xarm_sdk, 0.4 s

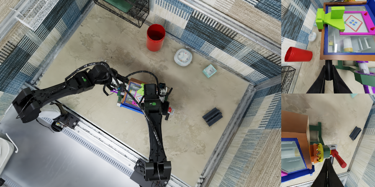R 329 -163 163, 31 -30 -90, 26 -89 38, 3. L 346 83 154, 50 -61 -61, -84 -18 -52, 16. Camera 163 -126 1189, 16 9 -98, 53 -85 0
right.set_servo_cartesian([329.2, -162.8, 163.0, 157.2, -11.4, 21.2])
right.set_gripper_position(28)
left.set_servo_cartesian([346.1, 82.7, 154.4, -139.6, -37.1, -105.2])
left.set_gripper_position(149)

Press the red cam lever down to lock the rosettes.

right.set_servo_cartesian([338.7, -193.7, 171.2, 157.1, -12.1, 20.8])
right.set_gripper_position(19)
left.set_gripper_position(0)
